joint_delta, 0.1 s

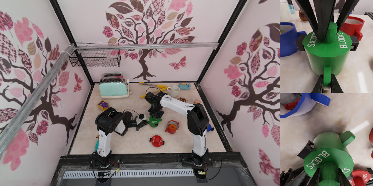R joints 42 115 94 -70 -3 78, 277 -47 88, -4 4 -100, -60 -80 -1, 28. L joints -30 116 27 64 47 17, 263 16 32, 19 -94 -30, -98 -20 1, 10. Camera -139 68 879, 65 0 -76, -2 -100 -1

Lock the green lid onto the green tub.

R500502500503494531472 L500499500499496498490
